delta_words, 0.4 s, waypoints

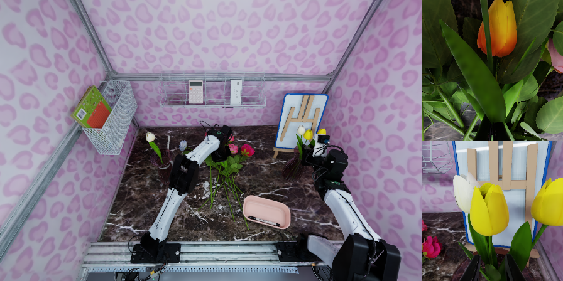R 429 636 480, 2 26 97, 100 2 -3, 26. L 59 846 548, 18 98 10, 95 -20 22, 4. Camera 885, -1 77 63, 100 1 0

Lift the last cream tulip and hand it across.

R left 4 up 3 near 38 tipnear 1 ccw 1 open 1 L up 27 away 1 tipaway 1 close 4
